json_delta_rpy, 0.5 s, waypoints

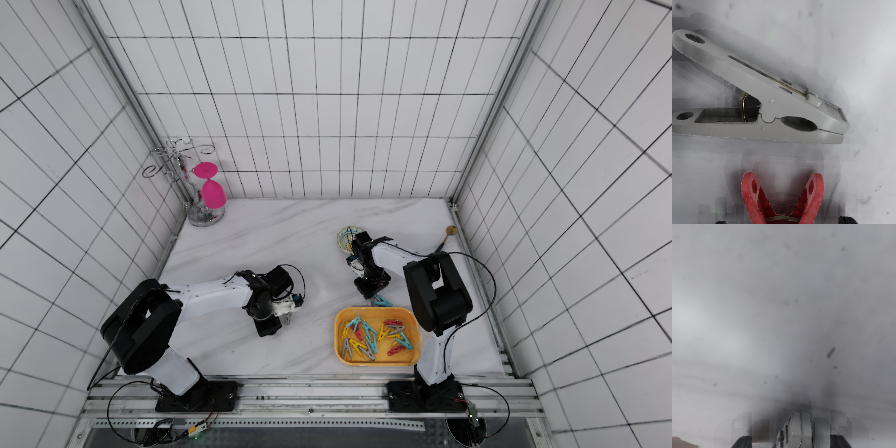R 297 -179 19, -2 -2 -100, 59 -81 0, 36. L 190 140 18, -1 0 -100, -89 -45 1, 46. Camera -134 -63 887, 64 0 -77, 0 -100 0

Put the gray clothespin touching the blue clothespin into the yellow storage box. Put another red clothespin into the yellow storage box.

{"right": {"position": {"x": 1.0, "y": 0.4, "z": -1.6}, "rotation": {"roll": 0.2, "pitch": -0.4, "yaw": 0.1}}, "left": {"position": {"x": 1.3, "y": -0.6, "z": -3.0}, "rotation": {"roll": 0.2, "pitch": 0.1, "yaw": -0.1}, "grip": 0.51}}
